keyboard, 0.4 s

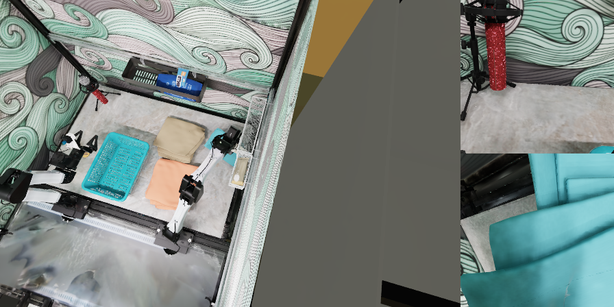R 32 1188 436, 27 89 38, -54 47 -70, 9. L -769 1118 459, 30 4 95, 95 -8 -30, 94. Camera 1284, 0 95 30, 100 0 0

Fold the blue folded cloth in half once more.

R> d7 r16 w10 i2 l2 z13
